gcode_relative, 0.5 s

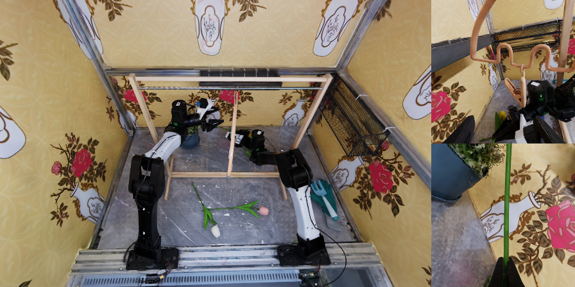R 592 -49 131, 75 65 -8, 45 -42 79, 4. L 511 29 324, 27 -96 -2, -95 -26 -18, 66. Camera -129 62 894, 64 -2 -77, -2 -100 1

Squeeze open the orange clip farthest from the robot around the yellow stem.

T1 G91 G1 X-2.8 Y-21.0 Z30.5 A10.4 B5.6 C0.8 S0.0
T2 G91 G1 X0.0 Y0.0 Z0.0 A0.0 B0.0 C0.0 S66.2
